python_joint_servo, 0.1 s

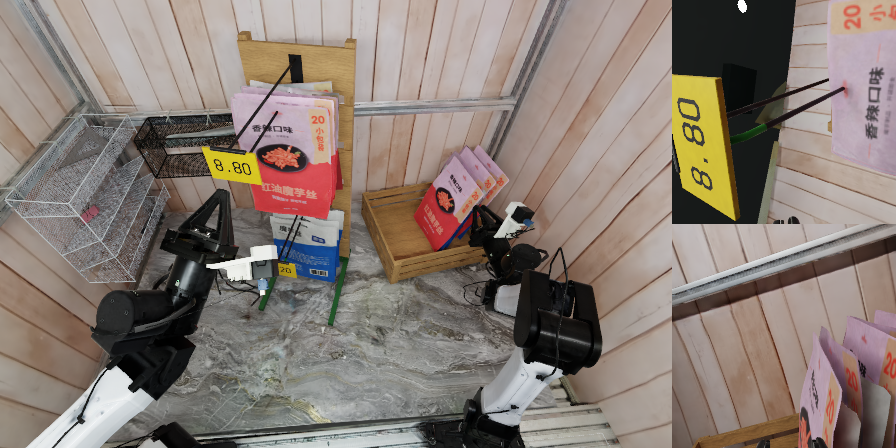R joints -23 103 39 79 -29 24, 450 -416 251, 97 9 22, 16 -94 -29, 19. L joints -37 53 50 38 -7 103, 259 134 528, 72 -39 57, 57 -14 -81, 2. Camera -94 -9 858, 66 -4 -75, -8 -100 -1
right.servo_j([-0.410, 1.791, 0.687, 1.370, -0.499, 0.422])
right.gripper.move(0.019)
left.servo_j([-0.645, 0.932, 0.878, 0.666, -0.129, 1.801])
left.gripper.move(0.002)

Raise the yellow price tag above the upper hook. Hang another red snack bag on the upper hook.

right.servo_j([-0.414, 1.840, 0.726, 1.310, -0.487, 0.416])
